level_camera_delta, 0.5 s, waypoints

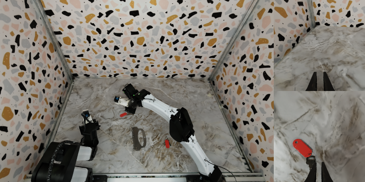R -39 823 534, -32 90 28, 27 -20 94, 10. L -276 779 434, -39 24 89, 92 9 38, 12. Camera 875, 2 77 64, 100 -2 0

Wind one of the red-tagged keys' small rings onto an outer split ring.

R501525497497497495501 L500500500500500500499
